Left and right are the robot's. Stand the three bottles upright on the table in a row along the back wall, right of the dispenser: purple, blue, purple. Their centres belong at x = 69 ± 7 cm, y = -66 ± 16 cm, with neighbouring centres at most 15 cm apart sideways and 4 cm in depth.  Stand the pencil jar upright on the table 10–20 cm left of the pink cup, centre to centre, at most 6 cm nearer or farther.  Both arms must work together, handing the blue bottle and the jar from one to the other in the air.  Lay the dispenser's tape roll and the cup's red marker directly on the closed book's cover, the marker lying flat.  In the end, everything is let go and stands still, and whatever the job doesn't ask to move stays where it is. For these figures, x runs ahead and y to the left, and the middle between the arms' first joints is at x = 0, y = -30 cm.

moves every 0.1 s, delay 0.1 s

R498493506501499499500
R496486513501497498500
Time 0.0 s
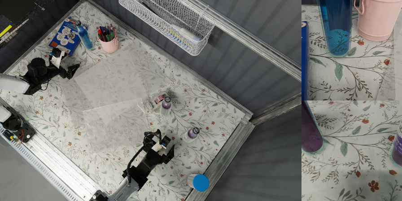C573 R520763286550550570578508438093 L405768387564539566573495432094

R492472524502495495500
R490457533504494492500
R488445536506493490485
R487441534506493489485
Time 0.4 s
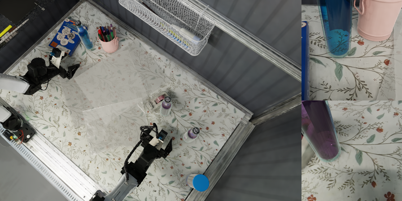C573 R516757293547548574582507444090 L405768387564539566573495432094

R489446532505494490474
R490451531504495491482
R496467523502497493488
R501480514501499495500
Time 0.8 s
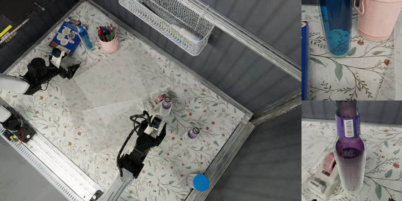C573 R511742305544539581587503451061 L405768387564539566573495432094

R505491508499501497500
R505496509
R505495511
R504493510
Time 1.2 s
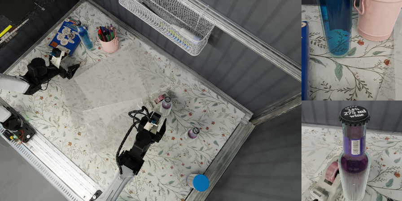C573 R512739307545538581587501451059 L405768387564539566573495432094

R503493506
R502493504
R502494504
R502494504
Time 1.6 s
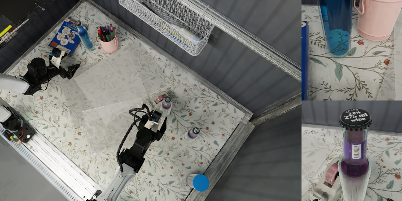C573 R513739308545539581587501451059 L405768387564539566573495432094

R502493504
R501494503
R500497502
hold
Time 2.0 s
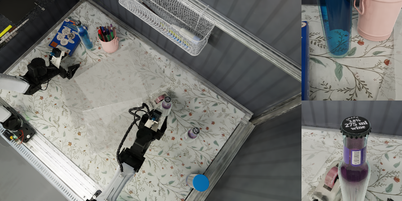C573 R513738309545538581587500451059 L405768387564539566573495432094

hold
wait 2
R507495508
R513490516
R519489527
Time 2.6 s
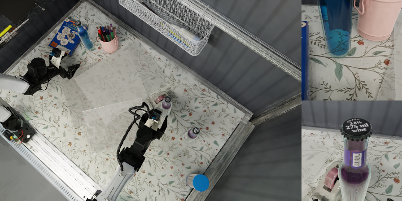C573 R514737311546538581587500451059 L405768387564539566573495432094

R520493531
R518500529
R515505524
R509505513
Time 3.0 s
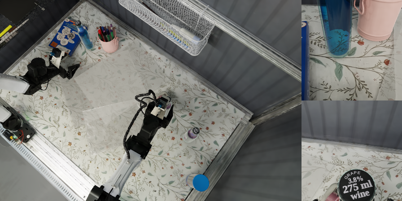C573 R520734322546536581587500451059 L405768387564539566573495432094

R505503505
R502502499
R501501499
hold
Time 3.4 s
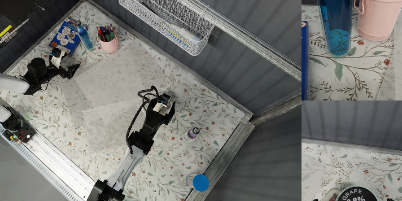C573 R521735324546537581587500451059 L405768387564539566573495432094

hold
R501501499500499500460
R501500499501499500460
R500500499501499500460
R500500500501499500471
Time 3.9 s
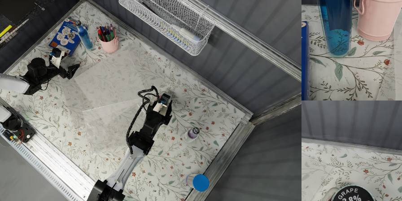C573 R521735324546538581587499451030 L405768387564539566573495432094

R500500500501500500471
R500500500501500500471
R502493498
R503486496
R506474493
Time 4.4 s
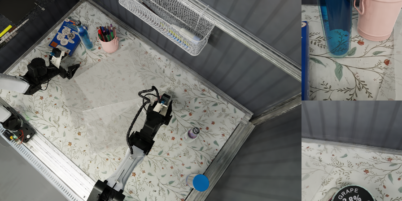C573 R522735324545538581587500452030 L405768387564539566573495432094

R508463490
R508458489
R506453489503501498490
R503453494505500496490
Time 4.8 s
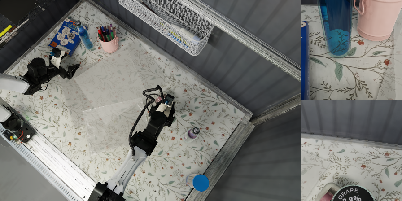C573 R524735322544544579587501451030 L405768387564539566573495432094

R500453498507499495490
R499453501509499494490
R499453502510499493490
R500453502510499493490
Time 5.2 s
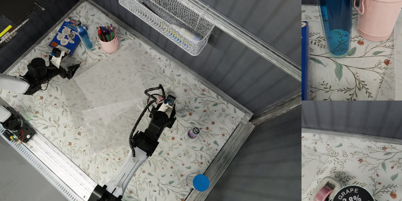C573 R525735320543548577587501451030 L405768387564539566573495432094

R500453502511499493490
R501454503511500493490
R502455505511500493490
R503463506510500494490
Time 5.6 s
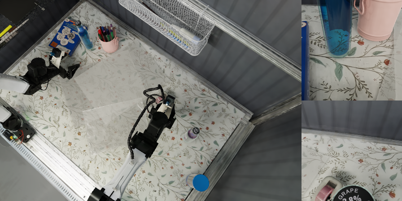C573 R524731319543546578587500451030 L405768387564539566573495432094

R503476505507500496490
R502491504504500498490
R501500503
R500503502
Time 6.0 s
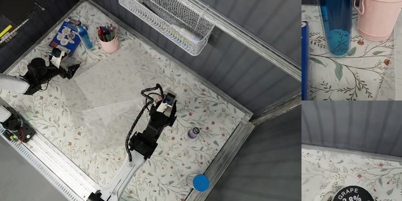C573 R524723320545538581587500451030 L405768387564539566573495432094

R501504502
R512506506
R524508511
R535511518500501500490
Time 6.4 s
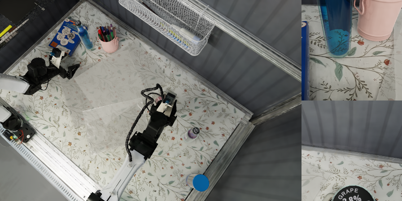C573 R525722321545537581588500452030 L405768387564539566573495432094

R543515521
R543518521498502500490
R529516516
R527514517
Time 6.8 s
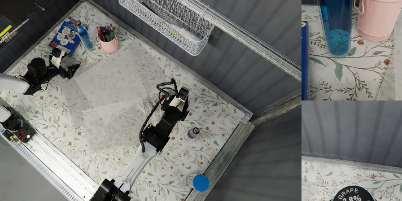C573 R538724327547536580586500449030 L405768387564539566573495432094

R528513519498500501490
R535514524
R529519517497501502490
R526522519495502504490
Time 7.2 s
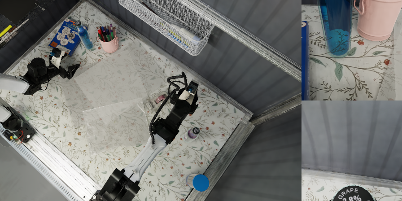C573 R548722334549532581586500448030 L405768387564539566573495432094

R523522524494504505490
R524519529494505504490
R518519521494505504490
R507527517494505505490
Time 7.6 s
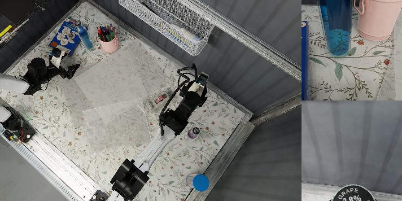C573 R557721341551531580584499446030 L405768387564539566573495432094

R501535514493506506490
R499538515494506506490
R498538514494506506490
R500536508494505505490
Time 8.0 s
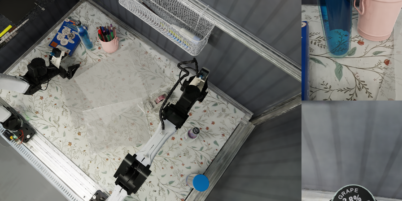C573 R558724346553532578583499444030 L405768387564539566573495432094

R502531502495504504490
R505527498496504504490
R505526497496504503490
R504529498497504503490
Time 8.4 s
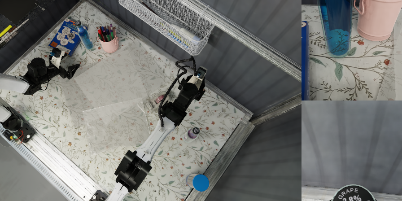C573 R557728348553535577583499444030 L405768387564539566573495432094

R504530498497503503490
R504531498496503503490
R504531497496503504490
R503531498496503504490
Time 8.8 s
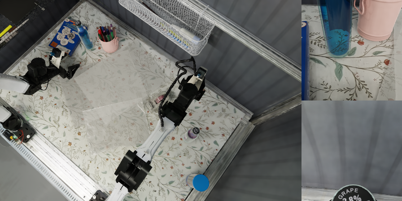C573 R557728348554534577582499443030 L405768387564539566573495432094

R503530498496503504490
R502530498496503504490
R503531498495503504490
R502529498495503504490
R502522498496502503490
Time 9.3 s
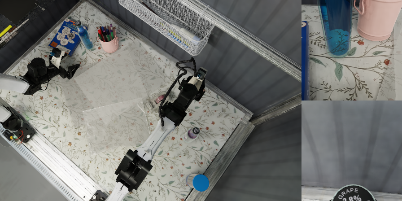C573 R557731348554535576582500442030 L405768387564539566573495432094

R500511497498501502490
R499502498
R499502498
R498502498
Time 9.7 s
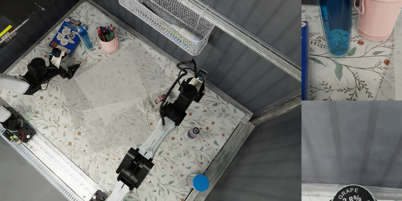C573 R558735348555537575581500441030 L405768387564539566573495432094

R498502498
R498502499
R498502499
R498502499
R498502499
R499502498
R499502498
R499502499
R498502499
R498502499
R499502498
R499502498
R499502498
R499502499499500501528 L502491504
R499502499499500500528 L504483509501499500500
R499502499499500500525 L507469515
R500505499 L509455520503498499500
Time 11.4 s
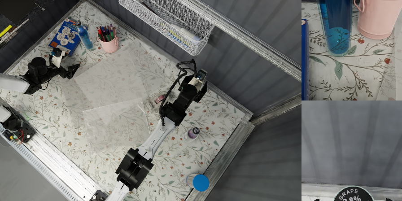C573 R558733348555536575581500441056 L406767388563541566573495432094

R500510500 L508459518503498500500
R496508494 L505462516501497501484
R491504488 L502467514499496503484
R489499485 L501467513499496503491
